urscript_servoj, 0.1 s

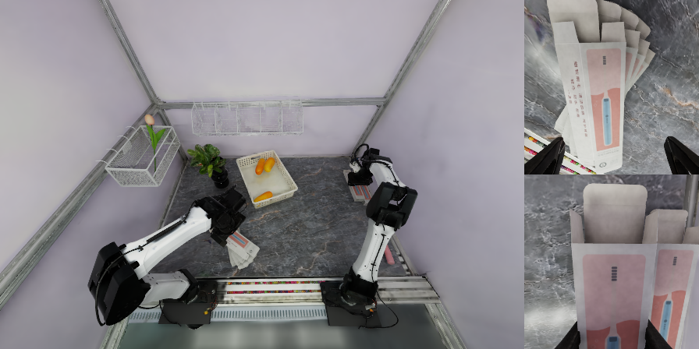R joints -19 135 119 -59 0 -21, 491 -479 63, 25 -8 -96, 0 -100 9, 47. L joints -37 79 58 -61 -2 -92, 205 154 112, 11 -7 -99, 81 -58 13, 88. Camera -47 22 791, 64 1 -77, 1 -100 0
servoj([-0.3378, 2.3565, 2.0772, -1.0301, -0.0057, -0.3669]) # right
rq_move(120) # right
servoj([-0.6486, 1.3776, 1.0196, -1.0700, -0.0395, -1.6025]) # left
rq_move(6) # left

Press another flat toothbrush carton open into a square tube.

servoj([-0.3378, 2.3565, 2.0781, -1.0301, -0.0057, -0.3669]) # right
rq_move(152) # right
servoj([-0.6470, 1.3740, 0.9947, -1.0975, -0.0229, -1.6180]) # left
rq_move(1) # left
